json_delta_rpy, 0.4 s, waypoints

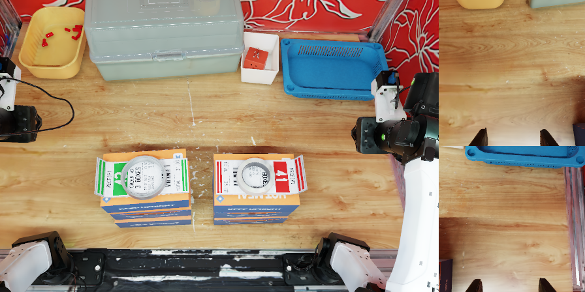R 229 -347 244, 55 -3 -84, 1 -100 4, 42. L 245 339 234, 55 0 -83, -1 -100 -1, 40. Camera -128 -16 852, 47 -4 -88, -1 -100 5

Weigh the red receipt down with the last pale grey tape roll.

{"right": {"position": {"x": 10.3, "y": -15.4, "z": -12.1}, "rotation": {"roll": 1.5, "pitch": 0.3, "yaw": -4.9}}, "left": {"position": {"x": 0.0, "y": 0.2, "z": 0.0}, "rotation": {"roll": 0.1, "pitch": 0.0, "yaw": 0.0}}}
